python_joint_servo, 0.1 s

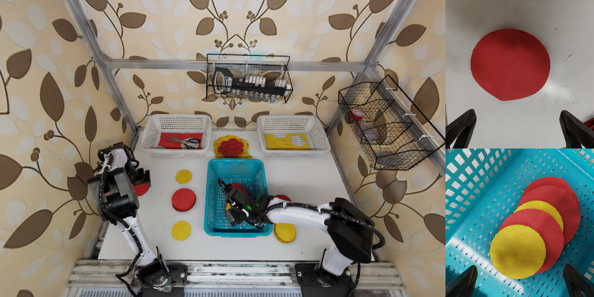R joints 59 99 60 -25 15 18, 237 6 60, 43 21 -88, 59 -80 9, 93. L joints 24 119 92 -67 0 6, 344 455 53, -5 -3 -100, 30 -95 2, 92. Camera -99 76 900, 62 -1 -79, -1 -100 0
right.servo_j([1.021, 1.736, 1.042, -0.441, 0.266, 0.312])
right.gripper.move(0.093)
left.servo_j([0.424, 2.073, 1.598, -1.169, 0.008, 0.107])
left.gripper.move(0.092)

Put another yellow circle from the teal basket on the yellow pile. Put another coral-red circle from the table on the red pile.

right.servo_j([1.028, 1.772, 1.029, -0.384, 0.289, 0.298])
left.servo_j([0.434, 2.085, 1.575, -1.127, -0.002, 0.121])
left.gripper.move(0.093)
